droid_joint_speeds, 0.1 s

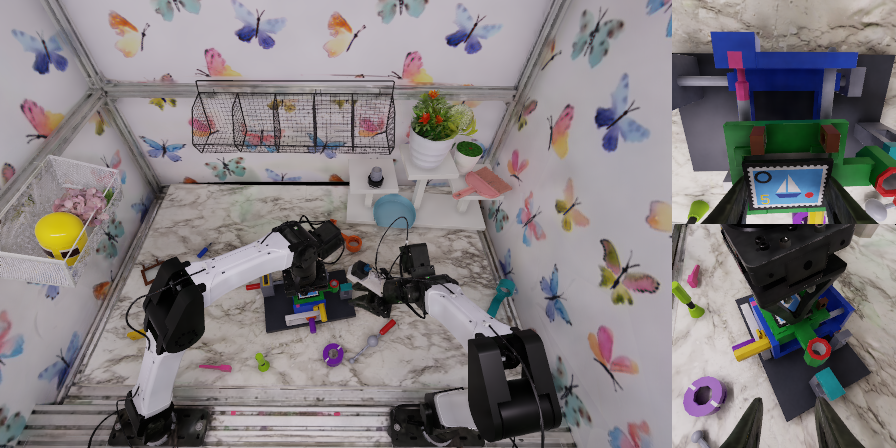R joints 10 79 42 -22 -47 -52, 266 -131 130, 21 79 -58, 97 -26 0, 37. L joints -49 122 106 -69 -6 -61, 295 -7 109, 13 0 -99, 21 -98 2, 55. Camera -125 -75 881, 63 -1 -77, 0 -100 1

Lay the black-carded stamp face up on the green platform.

[0.00, 0.00, 0.00, 0.00, 0.00, 0.00, 0.61, 0.03, 0.07, 0.05, -0.04, 0.15, 0.05, 0.46]
